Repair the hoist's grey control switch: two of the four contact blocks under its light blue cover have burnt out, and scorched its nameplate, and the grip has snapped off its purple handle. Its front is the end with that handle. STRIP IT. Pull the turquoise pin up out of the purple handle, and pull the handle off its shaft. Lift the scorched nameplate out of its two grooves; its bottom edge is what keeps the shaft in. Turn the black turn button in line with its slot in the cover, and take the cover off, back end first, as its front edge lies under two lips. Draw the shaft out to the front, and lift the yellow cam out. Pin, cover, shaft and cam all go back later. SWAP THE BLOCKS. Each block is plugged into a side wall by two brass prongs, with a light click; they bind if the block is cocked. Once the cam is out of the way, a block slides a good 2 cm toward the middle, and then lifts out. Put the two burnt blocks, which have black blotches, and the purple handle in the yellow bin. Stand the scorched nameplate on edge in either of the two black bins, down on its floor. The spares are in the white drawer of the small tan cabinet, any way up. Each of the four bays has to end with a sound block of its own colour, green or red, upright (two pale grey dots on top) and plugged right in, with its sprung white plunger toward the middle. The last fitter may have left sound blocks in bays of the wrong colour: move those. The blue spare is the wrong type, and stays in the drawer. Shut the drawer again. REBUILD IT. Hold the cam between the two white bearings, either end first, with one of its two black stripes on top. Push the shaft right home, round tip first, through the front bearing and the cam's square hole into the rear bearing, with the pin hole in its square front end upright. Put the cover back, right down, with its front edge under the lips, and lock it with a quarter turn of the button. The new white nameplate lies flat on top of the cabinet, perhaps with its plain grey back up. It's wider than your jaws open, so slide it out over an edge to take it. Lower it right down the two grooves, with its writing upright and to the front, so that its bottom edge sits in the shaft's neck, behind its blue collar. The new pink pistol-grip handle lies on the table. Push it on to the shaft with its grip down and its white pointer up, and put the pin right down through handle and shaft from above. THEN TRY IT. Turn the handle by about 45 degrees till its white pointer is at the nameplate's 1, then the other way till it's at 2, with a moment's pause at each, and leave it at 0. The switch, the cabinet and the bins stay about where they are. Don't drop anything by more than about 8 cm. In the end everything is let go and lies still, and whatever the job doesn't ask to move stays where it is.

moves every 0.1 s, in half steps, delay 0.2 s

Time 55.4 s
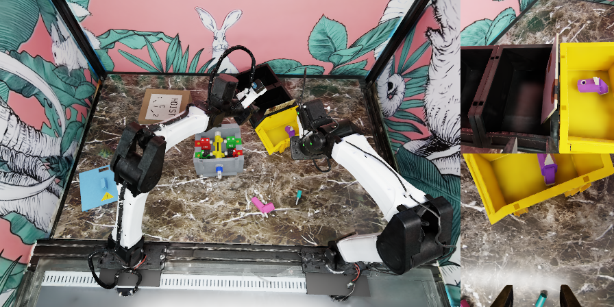C562 R553687350495593537600502508036 L519687395567557548551512415024

R452506468519508503500 L428456501497474497500
R456502477522512504500 L425458500497472497500
R451502478522514504500 L422464496497472497500
R440506469523512502500 L412472491495468497500
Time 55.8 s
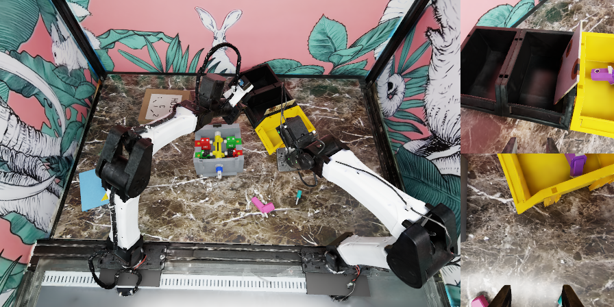C562 R542689343494590544599501511039 L507685394561560553560509421024

R452504476519510503500 L428470495497474497500
R456504483522514504500 L426470495499472496500
R452510484521514502500 L425476489497472497500
R438516478523512502500 L413482484496468499500
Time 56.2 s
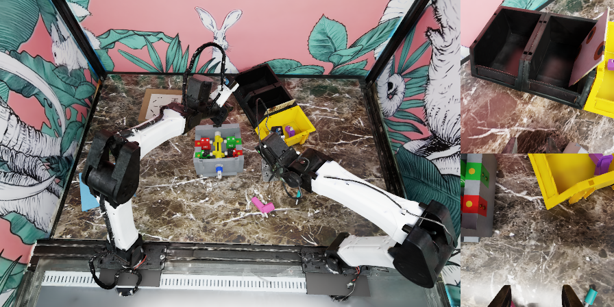C562 R531689338493586551599502512039 L496685393554562557569506428024

R452516484519510501500 L429476490499474498500
R454512492519514503500 L428476488499472498500
R449506495522514504500 L425484483498472499505
R431506492526512503500 L413490478496468499505
